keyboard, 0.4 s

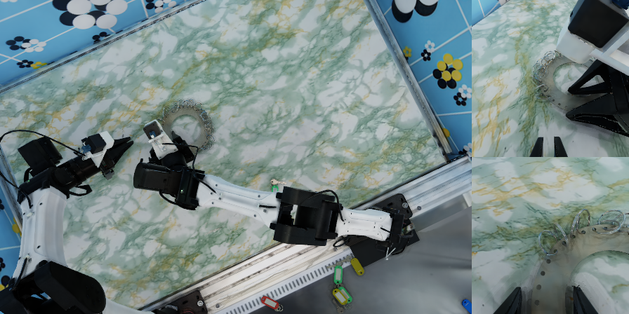R -188 802 83, -34 67 66, 89 0 45, 40. L -277 746 70, 74 41 54, 60 -3 -80, 8. Camera 815, 0 100 4, 100 0 0

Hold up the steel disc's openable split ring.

R> r1 w1 x40
